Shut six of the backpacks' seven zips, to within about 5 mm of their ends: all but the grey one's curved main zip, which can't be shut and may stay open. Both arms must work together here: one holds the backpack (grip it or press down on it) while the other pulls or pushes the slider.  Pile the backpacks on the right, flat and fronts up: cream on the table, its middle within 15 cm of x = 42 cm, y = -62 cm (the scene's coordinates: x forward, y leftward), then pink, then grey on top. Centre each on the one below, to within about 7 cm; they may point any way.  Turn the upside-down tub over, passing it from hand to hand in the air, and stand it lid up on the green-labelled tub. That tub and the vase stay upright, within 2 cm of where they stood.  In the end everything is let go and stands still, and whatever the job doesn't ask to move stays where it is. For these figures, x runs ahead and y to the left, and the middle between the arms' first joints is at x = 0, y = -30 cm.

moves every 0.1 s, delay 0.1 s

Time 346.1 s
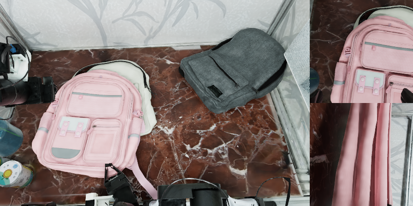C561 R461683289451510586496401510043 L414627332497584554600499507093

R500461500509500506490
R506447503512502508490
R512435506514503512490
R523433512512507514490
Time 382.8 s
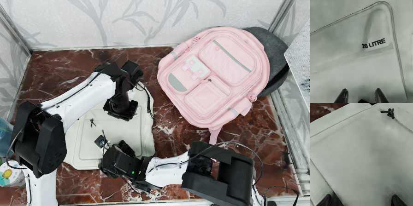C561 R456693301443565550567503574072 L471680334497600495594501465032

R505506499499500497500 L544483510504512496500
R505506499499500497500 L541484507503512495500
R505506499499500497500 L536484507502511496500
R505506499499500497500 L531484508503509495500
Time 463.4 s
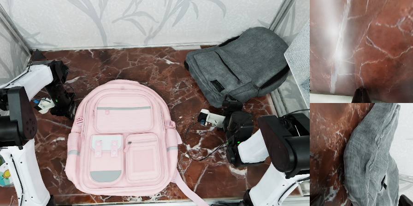C561 R568686348508534594506406534090 L412697340507597478503522598000

L522494500502500492500
L513494499501499494500
L504494499500498497500
L498494500
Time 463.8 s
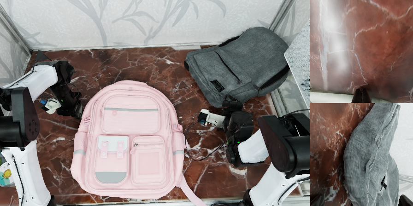C561 R568686348508534594506406534090 L418697340515597479504520598000

L496495500
L495495500
L495495500
L495495500
L495495500
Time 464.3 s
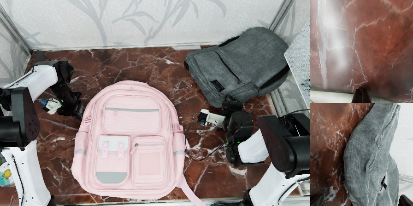C561 R568686348508534594506406534090 L418696340516596479504521598000

L496496501
L496498501
L496499502
L496500501
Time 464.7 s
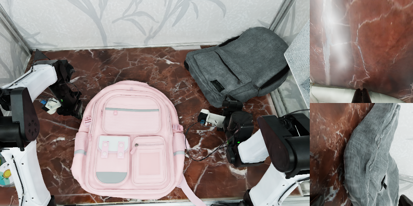C561 R568686348508534594506406534090 L419695340516596479504521598000

L497501501
L497501501
L497501501
L497501501
L497501501
L498501501
hold
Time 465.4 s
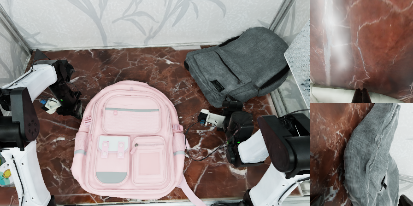C561 R568686348508534594506406534090 L418695340515597479504521598000

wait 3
L498498500501501499500
L496495500502502499500
L492488497504506498500
L489482494506509498500
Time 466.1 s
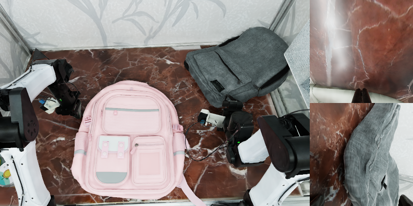C561 R568686348508534594506406534090 L417694341515597481504519598000

L489480489508515497514
L491482487509521496507
L495487487509525496507
L499491488510527496500
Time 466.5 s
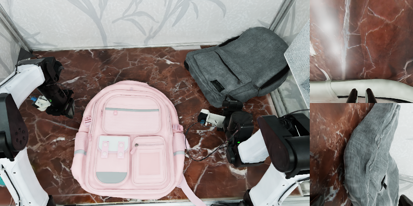C561 R568686348508534594506406534090 L413685337515598488518509598007

L500494489510528496506
L501494489510528495500
R500500498 L500493492511528495506
R500499496 L501493492511528495500
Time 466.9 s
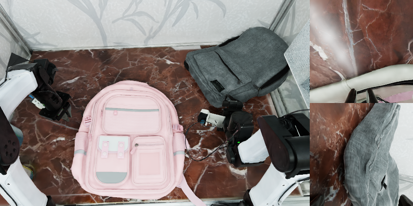C561 R568686348508534594506406534090 L413682333516599494542499591014

R500497491499500501500 L503494491511529494507
R500496488498501502500 L504496491512529494505
R500491486498503505495 L504499492512529495508
R500487486499505508495 L505501493513528496505
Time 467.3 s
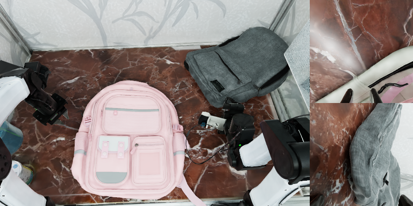C561 R568686343508537592507407537089 L412678329517599500563489577022

R501481491502508512491 L505504494514528496507
R500481496503510516494 L505505495515528496505
R501482500503512518491 L504506496515528497508
R502482502503514519494 L505505498516529497505
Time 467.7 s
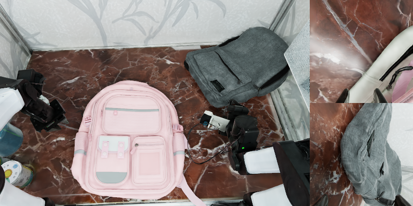C561 R569681340511537592522409534078 L412678325519598506579481558031

R503480504504514520491 L505505498516529497507
R503477508506515520494 L505505498516529497505
R504477511507515520491 L505505498517528497507
R504478512507515520494 L507505497517529497505
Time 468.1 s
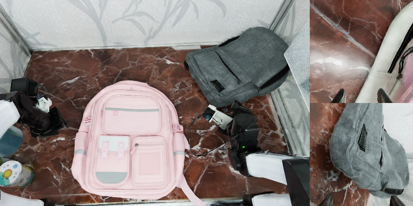C561 R569678340517539590542414529067 L412679322522597513590475535039

R505479515509515520492 L507504498517529497507
R506479517510515520495 L507504499517529497505
R507481520511515520493 L507504499517529497507
R507484522512515520500 L507504497518529497505
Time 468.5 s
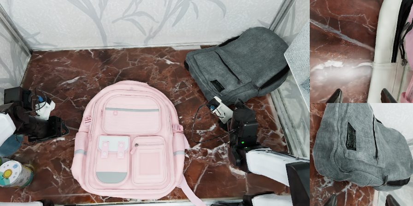C561 R571675342523539589561423518058 L413680318526595519596472509048

R508487524512515519494 L508503497518530497508
R510486525513515519500 L508503497518530497505
R510481527515515519493 L509503498518530497508
R511479528516515519495 L509504496518530496505
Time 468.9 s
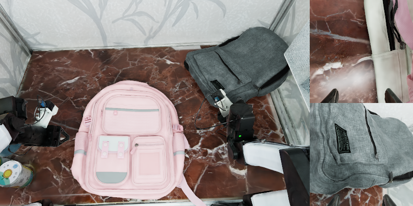C561 R572677346529541587574434507050 L413681315531592524595472483057

R511480528517516519493 L509506495517531496508
R513481527516516519500 L509506494517531496505
R513482526516516519494 L511508493517532496508
R513482526516516520500 L511510492517532496505
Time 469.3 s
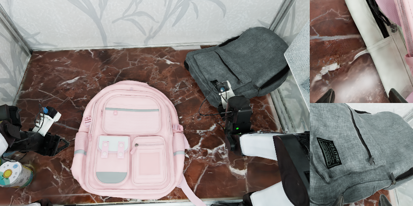C561 R574677352534539585584447490042 L413682311538589526587475457066

R513484526516516519495 L512511491516532495508
R512487524516516519500 L511512490516532495506
R512490522516516519500 L512513489515531495509
R512492520516516518500 L512513487515531495506
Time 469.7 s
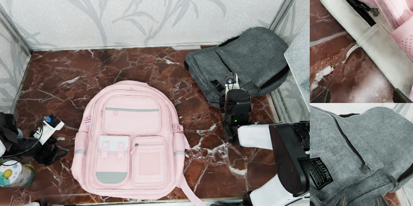C561 R575677357540539583590464474038 L413685308544586525572482433076

R512492520517516517500 L513513487514530494508
R511491518517515516500 L513512487512528494505
R509490516516512513500 L514510489510524493500
R508488515516510511500 L514507489509520493505
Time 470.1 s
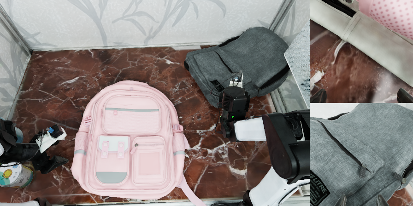C561 R577680360545539580590480460038 L414689304549584522553490416084

R508488515515510510500 L514506489508518493505
R508489515514509509500 L514506489507516493500
R507488515513509508500 L514506489505515492500
R507489514512508507500 L514506490504513492500
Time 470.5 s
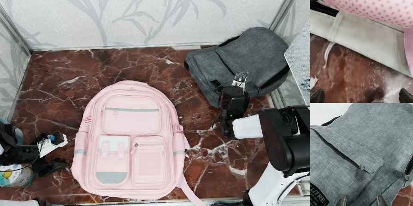C561 R578681362547538580588491453038 L414690302552583519540496408088

R507489513512507506500 L513506490504511492500
R505489511510506504500 L513503493503508492500
R505488510509504503500 L513502494502505492500
R504486510508503501500 L513501495501503491500
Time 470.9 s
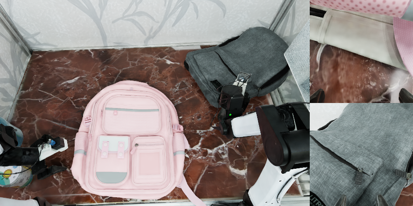C561 R578682363549537579586497449038 L414691301553583517532499405088

R503487510507503501500 L513501495500502491500
R503487510507502500500 L513501495499501491500
R503489508506502500500 L514501496499501491500
R502494504503501500500 L512501496499501492500
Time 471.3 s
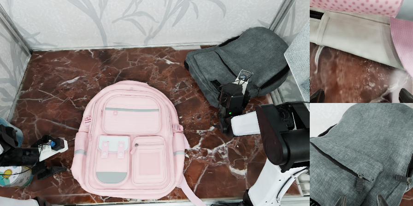C561 R578679365550534580585501447038 L415691300556581517531499405088

R502498502 L509500498500501495500
L505499500
L502499500
hold
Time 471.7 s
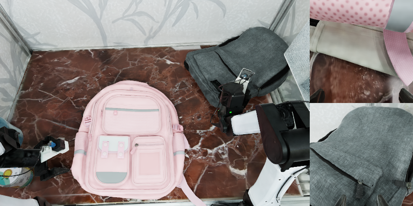C561 R579678366550533580584501446038 L417691299560578517530497405088

hold
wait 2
R500503501500500500495 L501501500
R500505503500500500495 L503502501
R501508506501500499495 L507504502
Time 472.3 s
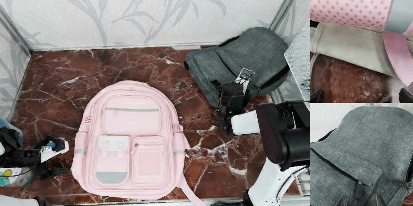C561 R579679366550533580584501446033 L418691299560578516530497405088

R503509509 L509505504
R504508510 L509504506
R505506511 L508503509502498501500
R504504511 L507501510503497501500
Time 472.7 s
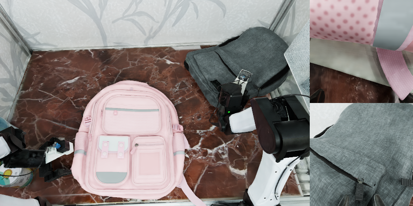C561 R581684368552533579584501445031 L422693298561578513528495404088

R504504511 L508499510503497500500
R502506508 L510499511504497500500
R501507505499497499500 L511499511504498500500
R499508502498497499500 L513499512504498499500
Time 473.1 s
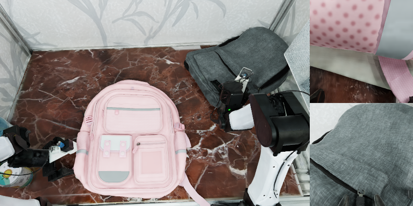C561 R582683372552530580583504445031 L425693299561578513529494404088

R499508500497497499500 L513499513504498499500
R498508499496498498469 L513499513504498499500
R498508499496498498469 L513499513505498500500
R499510497495499498487 L512499514505498500500
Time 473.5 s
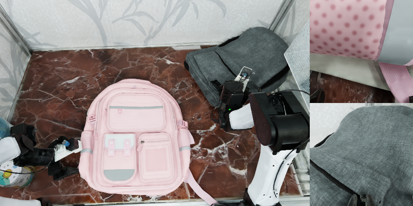C561 R582683373552528581583505445009 L429693300562578512528493404088

R498511497495498499492 L511499514506497500500
R498511497495498499492 L508500514505497500500
R498510497495498499492 L507499514506498500500
R498510497495498499492 L506499514506498501500
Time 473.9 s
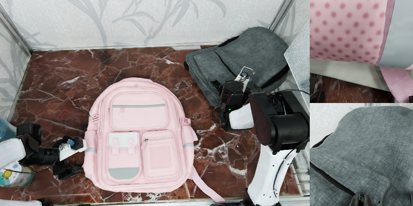C561 R582683373552528581583505445009 L433693300562577513529492405088

R498510497495498499492 L507499514506498501500
R498510497495498499492 L505499514506498501500
R498510497495498499492 L504499514506499501500
R498509497496498499492 L503499514506499501500
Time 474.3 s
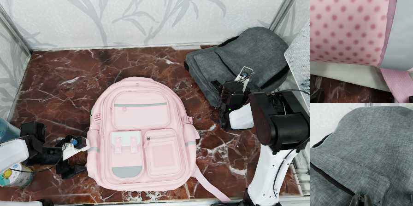C561 R582683373552528581583504445009 L435693301563577513530492405088

R498509497496498499492 L502499513506499501500
R498509497496498499492 L501499512506499501500
R498509498496499500492 L500499512506499501500
R498508498496499500492 L500499512506499501500
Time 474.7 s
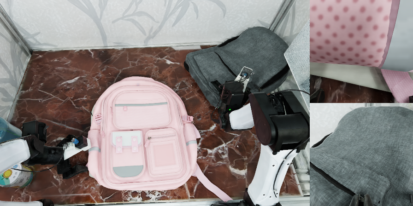C561 R583683373552528581584504445009 L435693301563577513530491405088

R498507498497499500492 L500499512506499501500
R498507498 L499499512506499501500
R499507498 L499499512506499501500
R499507498 L498499511506500502500
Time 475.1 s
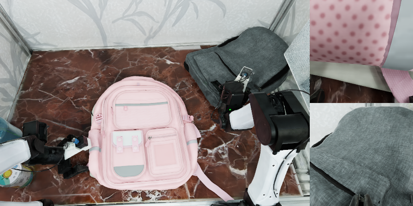C561 R583683373552528581584504445009 L436693301563576514531492405088

R499507498 L497499510506500502500
R499506498 L497499508504500502500
R499506498 L497500504
R499506498 L498500501
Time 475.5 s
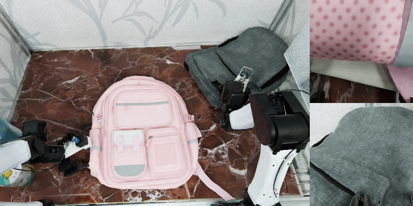C561 R583683373552528581584503445009 L436693304562576518530497405088

R499507498
R499506498
R499506498
R499506498
R499507498
R499507498
R499505498
R498504498499500500492
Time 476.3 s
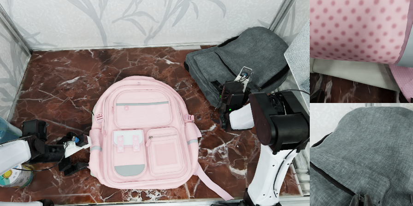C561 R583683373552528581584503445009 L435693304562576518530498405088

R497500497500500499492
R497496496502500498492
R497490495504500497492
R496485494506501496492 L502499499
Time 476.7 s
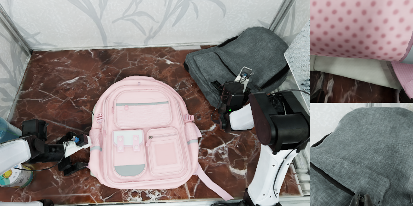C561 R582683372551527582584502446009 L435693304561577518531498405088

R495479494508501495492 L502499499
R493473495510502495492 L501499499
R493467495512502494492 L501500498
R493462494514503494492 L501500498
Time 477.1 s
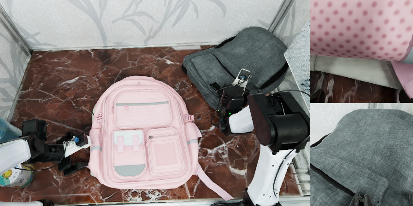C561 R581682370550525583586499449008 L435693304561577518531498405088

R493456494517504494492 L502500498
R494451495519505494492 L502500499
R495446495521505494492
R496441496523506494492
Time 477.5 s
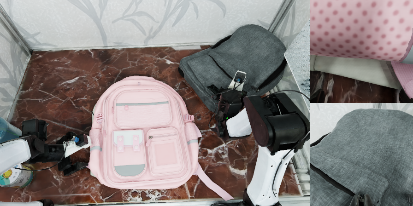C561 R577681368548520585587495452008 L435693304561577518531498405088

R497439496524506495492
R498436497525506496492
R500437498525506497492
R501438499525507499492
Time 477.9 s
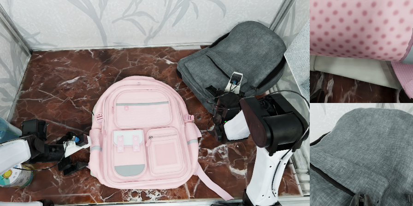C561 R575678366548515587588491453008 L435693304561577518531498405088

R503441500525507500492
R505443500525507502492
R505444500524507503492
R506444500524507503492
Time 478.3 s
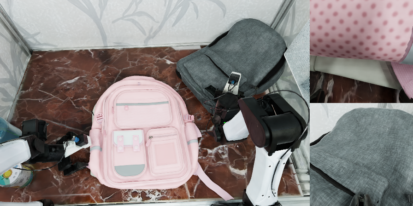C561 R575677366548513587588489453008 L435693304561577518531498405088

R506444500524507503492
R506445500524507503492
R507447501523506504492
R507450501523505505492
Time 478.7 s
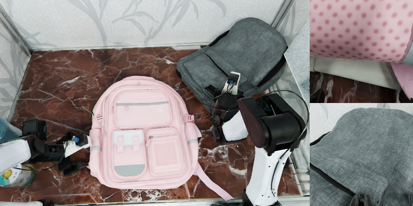C561 R575676366550511586586487451008 L435693304562577518531497405088

R505452502523503506492
R502457502521501506492
R501465501518500505492
R500475500514499504492
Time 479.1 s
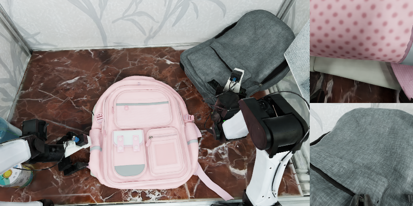C561 R576670367553505585585493447008 L435693304562577518531497405088

R500478500513500503492
R500478499512500503492
R500479499511500502492
R501480499511500502492
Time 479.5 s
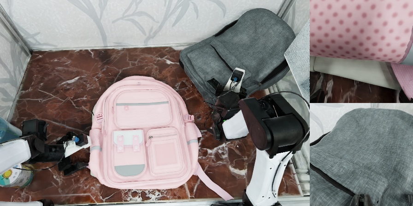C561 R575669367553504585585495447008 L435693304562577518531497405088

R501480499511500502492
R500480499511500502492
R500480499510500501492
R500480499510500501492
R500480499510500501492
R500480499510500501492
R500480499510500501492
R501480499510500501492
R500481499510500502492
R500481499510500502492
R497479498509500503492
R495478498508500505492
R489476496505501508492
R484475494502502511492
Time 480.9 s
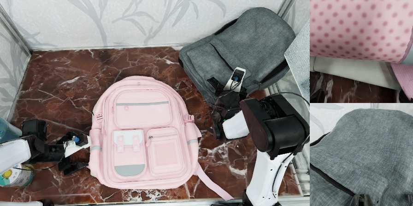C561 R574667367552505585586501448008 L435693304562577518531497405088

R480475491498503511492
R479477489495504510492
R486482487491507507492
R492489485488510503492
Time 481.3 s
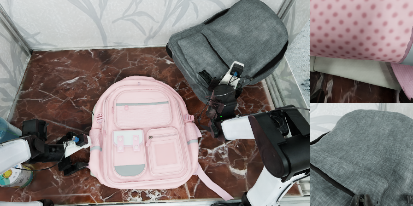C561 R562655366544507589588516455008 L435693304562577518531497405088

R493497481485511500492
R489515478480509499492
R487532473476508497492 L503500500
R485538469475506496492 L506500502500502500500
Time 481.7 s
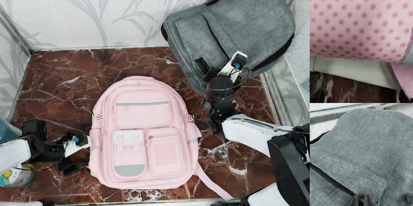C561 R557640361549506587584525451008 L435693304562577518531497405088

R483538467476505495492 L514500505501503499500
R481537467478504494492 L520499508501505499500
R486538472479503492492 L524499512501505499500
R491539477479503491492 L524499515502505500500
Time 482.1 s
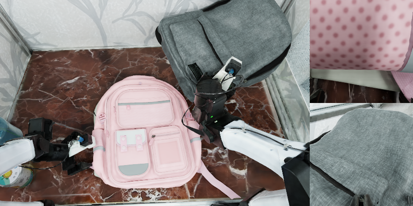C561 R550638353550511586582526449008 L441693304564576512525495403088

R499540485480503490492 L525499519503504500500
R502539489480503489492 L525498522504503500500
R503537492481502489492 L527498525505502500500
R502536493482501489492 L529499525505501501500
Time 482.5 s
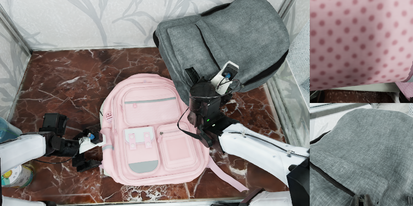C561 R549640350552513585581525447008 L450693306566574507519493402088

R501535494483500490492 L530499524505500501500
R501534494483500490492 L528500523504499501500
R501533494483500490492 L520500521504498501500
R501532495484500490492 L516501521504497502500
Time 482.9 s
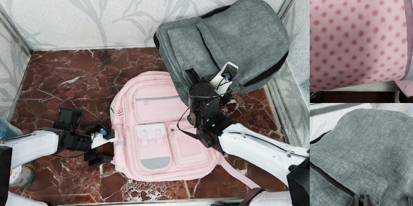C561 R549641350552515584581523446008 L460692310568573506515494401088

R502529496485500491492 L513501519504497502500
R502525496487501492492 L512501519504497502500
R502520496489500493492 L510501518504498503500
R502513497492500495492 L509502516504498503500
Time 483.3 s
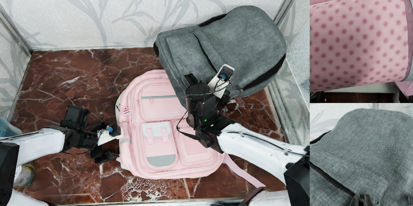C561 R549646349552519583582514445008 L464692312569572506516493401088

R502508497495501496492 L506502515504498503500
R502505498497501498492 L505502515504498503500
R501502499 L506502515504498503500
L507502515504498503500
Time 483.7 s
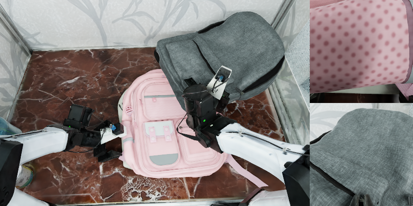C561 R550648348553521582583509444008 L467692313570572506516493401088

L505503514504498503500
R501498500 L502503513504498504500
R501498500 L500503512504498504500
L500503511504498504500
